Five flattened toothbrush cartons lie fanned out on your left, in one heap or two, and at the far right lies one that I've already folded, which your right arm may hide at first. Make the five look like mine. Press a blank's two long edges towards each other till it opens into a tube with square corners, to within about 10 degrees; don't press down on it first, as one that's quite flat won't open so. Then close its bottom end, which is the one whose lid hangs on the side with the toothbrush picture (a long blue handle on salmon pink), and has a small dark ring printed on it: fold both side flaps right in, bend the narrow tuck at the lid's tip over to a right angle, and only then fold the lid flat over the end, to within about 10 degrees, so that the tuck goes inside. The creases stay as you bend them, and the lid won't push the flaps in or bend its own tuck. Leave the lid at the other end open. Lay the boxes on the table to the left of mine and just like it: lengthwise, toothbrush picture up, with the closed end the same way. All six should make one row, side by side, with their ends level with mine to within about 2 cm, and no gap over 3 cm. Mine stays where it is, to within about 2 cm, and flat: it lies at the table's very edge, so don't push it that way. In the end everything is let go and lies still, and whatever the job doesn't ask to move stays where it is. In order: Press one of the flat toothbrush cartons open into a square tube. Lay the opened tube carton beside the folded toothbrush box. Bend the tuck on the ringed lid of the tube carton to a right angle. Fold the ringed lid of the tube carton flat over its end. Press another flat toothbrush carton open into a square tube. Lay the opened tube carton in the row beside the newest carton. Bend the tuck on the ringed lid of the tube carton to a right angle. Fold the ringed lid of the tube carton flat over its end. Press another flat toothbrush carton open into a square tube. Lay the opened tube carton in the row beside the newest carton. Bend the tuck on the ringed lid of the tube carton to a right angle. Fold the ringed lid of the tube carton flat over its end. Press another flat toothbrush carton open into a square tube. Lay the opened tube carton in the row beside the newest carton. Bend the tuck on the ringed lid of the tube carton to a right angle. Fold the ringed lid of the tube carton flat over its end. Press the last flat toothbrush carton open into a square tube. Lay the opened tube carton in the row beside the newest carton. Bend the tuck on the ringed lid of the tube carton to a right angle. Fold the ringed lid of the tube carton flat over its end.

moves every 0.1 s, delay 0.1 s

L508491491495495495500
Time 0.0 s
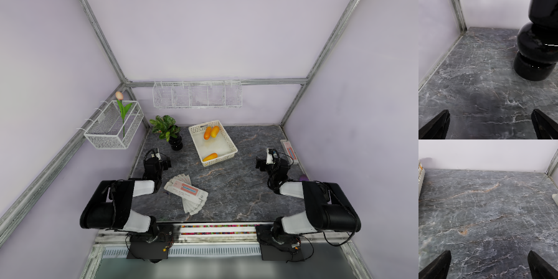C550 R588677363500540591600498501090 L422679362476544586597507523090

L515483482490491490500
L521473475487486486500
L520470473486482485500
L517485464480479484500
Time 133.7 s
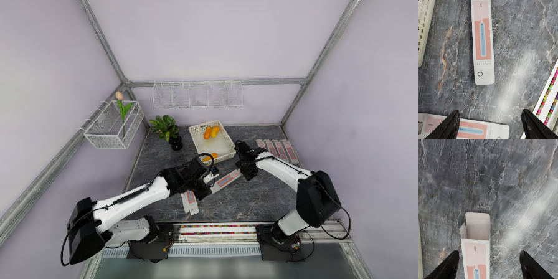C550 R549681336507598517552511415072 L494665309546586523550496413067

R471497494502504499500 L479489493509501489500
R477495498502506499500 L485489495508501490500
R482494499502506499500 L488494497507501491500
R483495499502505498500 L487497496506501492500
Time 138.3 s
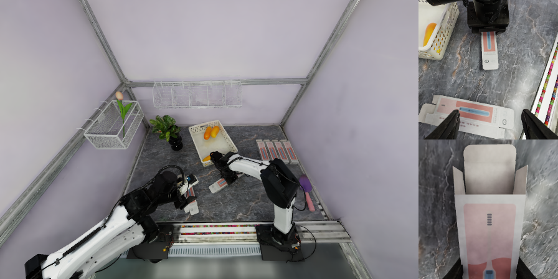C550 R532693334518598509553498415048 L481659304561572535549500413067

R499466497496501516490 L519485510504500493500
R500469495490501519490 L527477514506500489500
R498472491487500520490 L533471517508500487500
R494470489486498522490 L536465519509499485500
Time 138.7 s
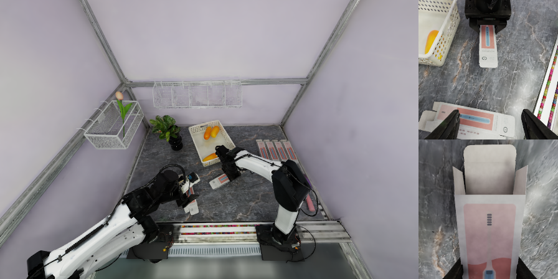C550 R533685336503600504550502413048 L486658307564568536549500413067

R493468487486498523490 L537459521510498483500
R492466488486498524490 L537456523511497482500
R492465487485498524490 L537453524512497481500
R492465486485498524490 L537452523512498481500
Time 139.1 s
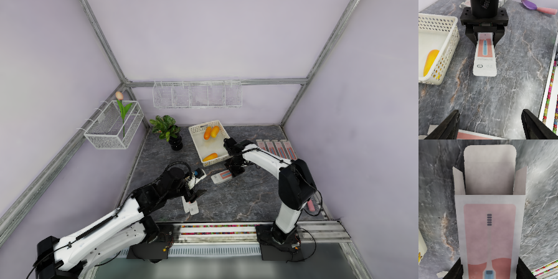C550 R533677335480597489548500413048 L496652312572557540548500412067

R491465485485497524490 L537452523512498481500
R492467484484497524490 L537451523512498481500
R492468484484498525490 L537451522512497481500
R492478485487498518490 L527457517509497484500
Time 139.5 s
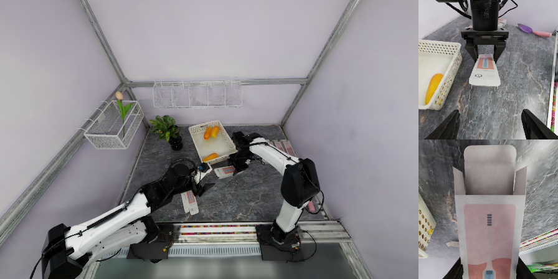C550 R532668335460589479548501412048 L506645318578545544548501412067

R493488486490498512490 L517465511507497488500
R493493488493498507490 L509471507505498491500
R494495490495498505490 L507476505504498493500
R495496493496499503490 L506479504503498494500
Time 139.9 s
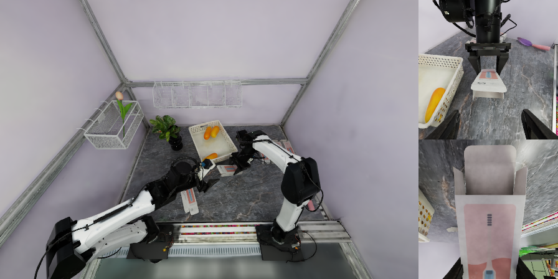C550 R532666333455586474549499413048 L508642319580540545549501413067

R495496494497499503490 L506480504503498495500
R496497495497500502490 L505483503503499496500
R498498496 L503491502502499498500
R499499498 L501498501
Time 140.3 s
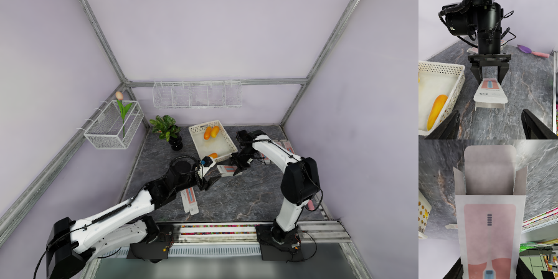C550 R531665332454584472549498413048 L509637320581535548550502414067

L500502500
L500502500
hold
hold
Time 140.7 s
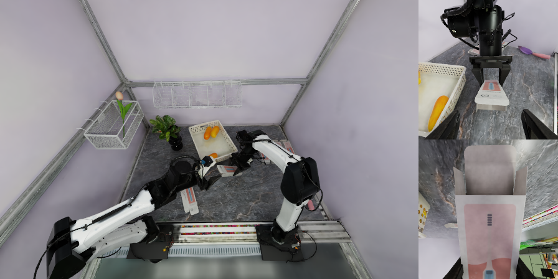C550 R531665332453584471549497413048 L510637321580535548551502414067

L503511502498501503500
L507520504496501505500
L510525505495501506500
L511523505495501506500
L510512504497501504500
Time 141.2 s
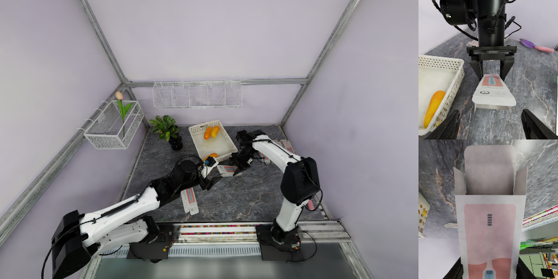C550 R531665332453584471549497413048 L512645322578544545550500414067

L508504503
L504500502
hold
L501500500500501500460
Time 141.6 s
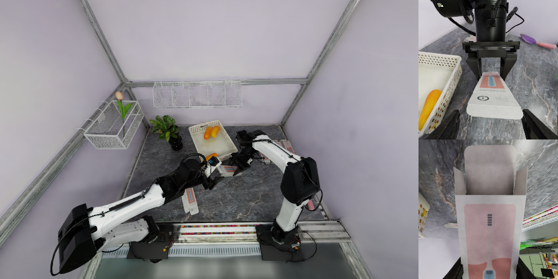C550 R531665332453584471549497413048 L514646323578545545550500413058

L501500500500501500460
L500500500500500500463
L500500500500500500482
L500500500500500500490
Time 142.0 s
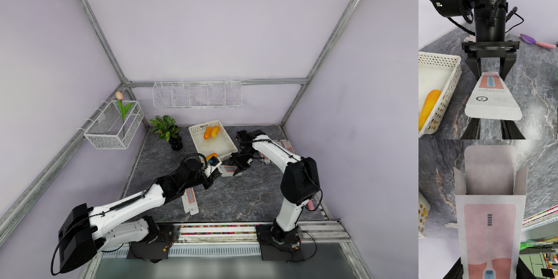C550 R531665332453584471549497413048 L514646323577545545550500413012

hold
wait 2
L503502502499500501500
L506504503
L506505503499500502500
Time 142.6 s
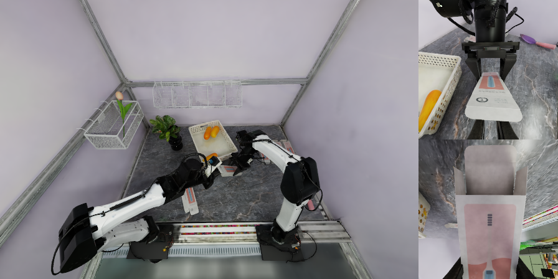C550 R531665332453584471549497413048 L515646324577545544550500413011

L504506502
L503502500
hold
L490492494502500497500
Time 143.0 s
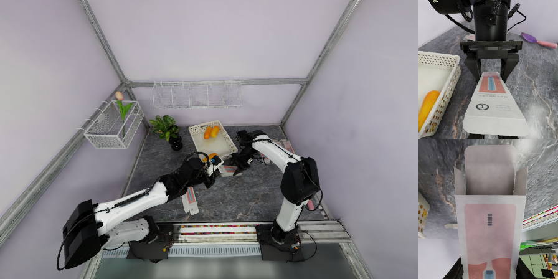C550 R531665332454584471549497413048 L516647324577546544549500413011

L478483488504499494500
L468473483507499491500
L464469481508498489500
L480477491501499500500
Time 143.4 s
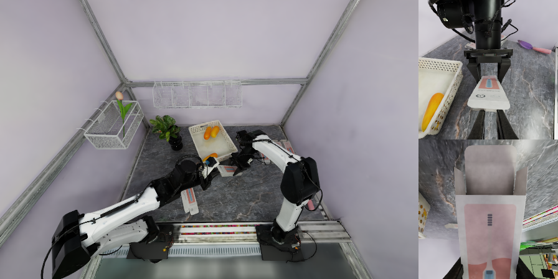C550 R531665332454584471549497413048 L508635319581533548550502414011

L496490499493500512500
L506503504489501517500
L505513503489501517500
L499525498489500517500
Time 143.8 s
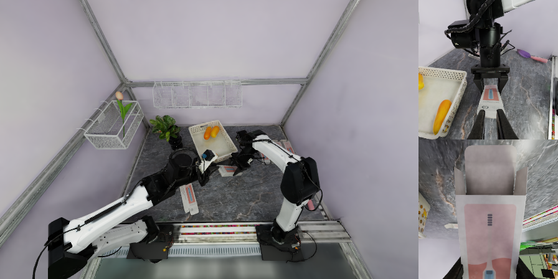C550 R531665332454584471549497413047 L511629322579541546550501414011

L499521498491500515500
L501515499492501513500
L501513498493501511500
L498512497495501509500
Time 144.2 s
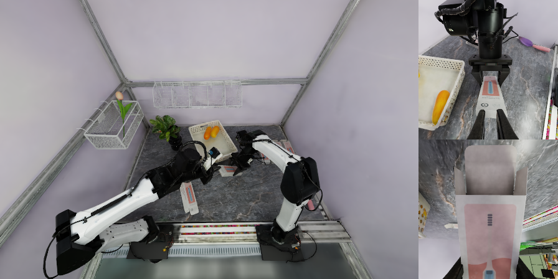C550 R531665332454584471549497413047 L513631323574552543550500413011

L496512495497501507500
L495510495498501505500
L496509496498501504500
L497507497499501504500
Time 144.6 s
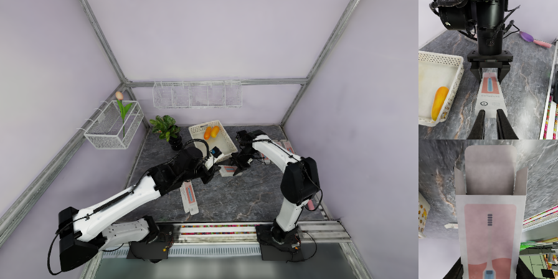C550 R531665332454584471549497413047 L512633322573555541550499413011

L497507497499501503500
L498505498
L499504498
L499503499
